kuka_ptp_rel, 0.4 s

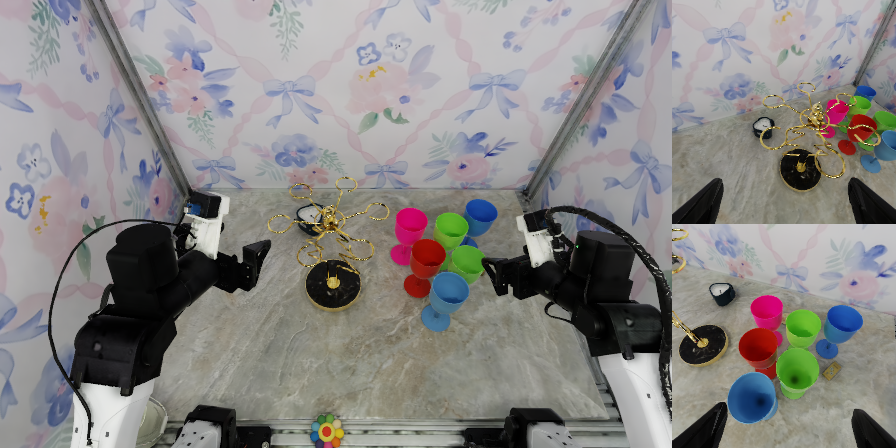R joints -1 51 66 -48 -16 -11, 276 -263 316, 79 26 -55, 31 -95 0, 91. L joints -7 50 79 -50 16 4, 248 226 418, 85 -40 -34, -41 -91 3, 91. Camera -110 62 902, 62 1 -78, 1 -100 -1

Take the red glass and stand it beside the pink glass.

R: PTP_REL {A1 0.27, A2 0.10, A3 0.08, A4 0.06, A5 0.21, A6 0.15}
R: GRIP(92.4)
L: PTP_REL {A1 -0.30, A2 0.01, A3 0.04, A4 0.04, A5 -0.27, A6 -0.13}
L: GRIP(92.2)
